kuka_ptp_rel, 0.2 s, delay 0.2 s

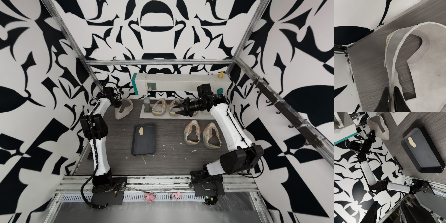R joints 8 86 93 -63 -53 67, 317 -126 328, 22 84 -50, -56 -31 -77, 29. L joints 7 139 127 -40 -2 35, 612 358 99, 57 7 -82, -39 -85 -35, 5. Camera -71 -41 802, 62 -5 -78, -7 -100 1

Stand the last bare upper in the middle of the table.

R: PTP_REL {A1 0.04, A2 -0.33, A3 -0.50, A4 0.53, A5 0.14, A6 0.44}
R: GRIP(29.9)
L: PTP_REL {A1 0.08, A2 -0.17, A3 1.58, A4 -2.13, A5 0.00, A6 0.12}
L: GRIP(0.0)
